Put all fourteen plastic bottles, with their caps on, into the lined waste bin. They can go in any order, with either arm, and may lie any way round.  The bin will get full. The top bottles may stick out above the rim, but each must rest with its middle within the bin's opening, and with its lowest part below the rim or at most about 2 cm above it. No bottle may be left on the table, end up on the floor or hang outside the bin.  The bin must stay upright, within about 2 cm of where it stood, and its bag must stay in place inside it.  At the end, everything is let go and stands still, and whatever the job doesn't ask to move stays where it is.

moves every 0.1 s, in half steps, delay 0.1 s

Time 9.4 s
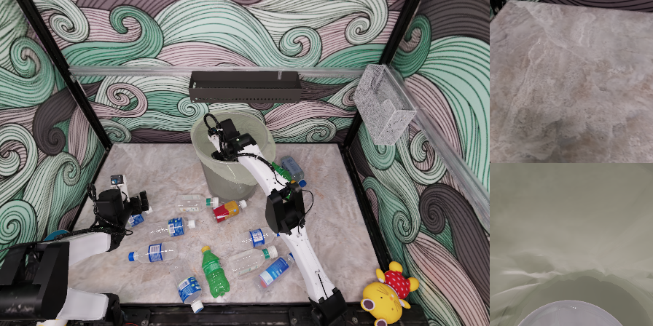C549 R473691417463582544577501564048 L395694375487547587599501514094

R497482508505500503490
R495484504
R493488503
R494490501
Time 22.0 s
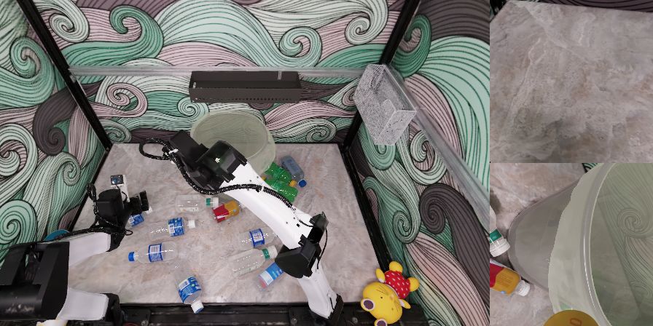C549 R473638366491570570537437568028 L395694375487547587599501514094

R494380649553458505490
R472444655535464519490
R454496653520466532490
R446544636502472539490
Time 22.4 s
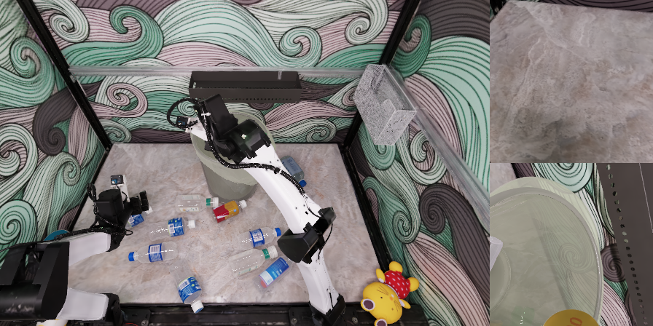C549 R477628391481556580528425560028 L395694375487547587599501514094

R449564619492476547490
R454570596485482550490
R460566579482488552490
R465560560481494549490
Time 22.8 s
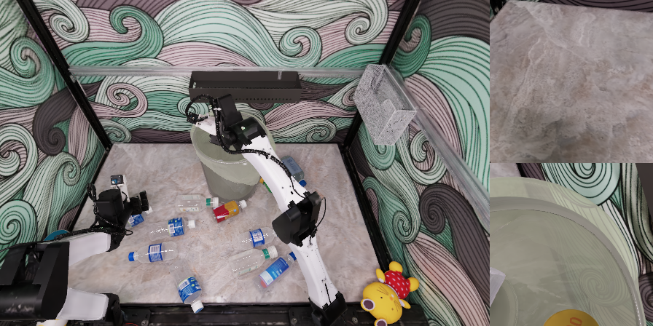C549 R475647411469562572533436569028 L395694375487547587599501514094

R468564551479496546490
R473558540479500541490
R477550533479502537490
R481544526482502533490
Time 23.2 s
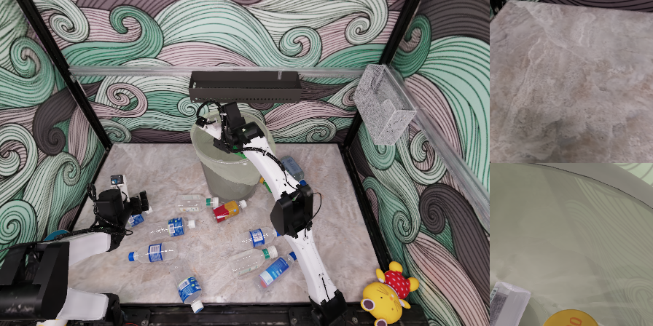C549 R474666419462568562542453578028 L395694375487547587599501514094

R486540519482502529490
R491540511481502526490
R492544509481504523490
R491544506483502520490
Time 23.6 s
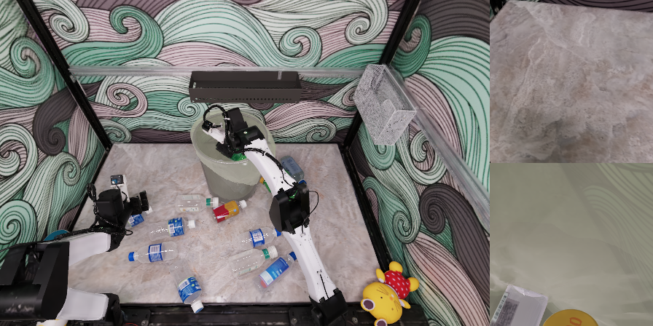C549 R475678422458573554548467581028 L395694375487547587599501514094

R491542504484502518490
R487520502490500515490
R483494504498500515490
R482476506503500514490
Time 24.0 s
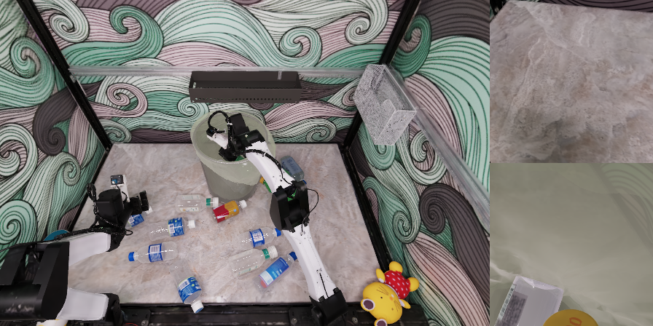C549 R476688422457577547550477583028 L395694375487547587599501514094

R482470506506500513490
R482470506506500513490
R483470504506498513490
R486466503505498510490
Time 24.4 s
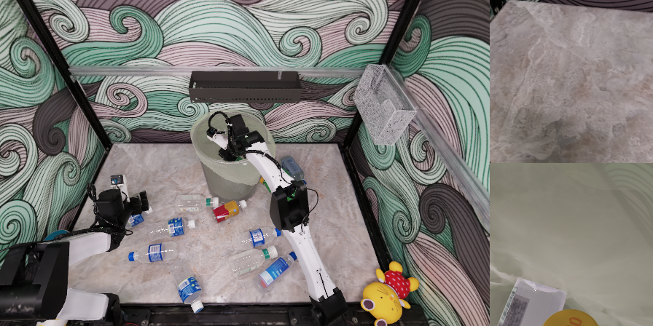C549 R476689423455576547551479583029 L395694375487547587599501514094

R489468503505498508490
R494470501506500506490
R497478501
R501490498
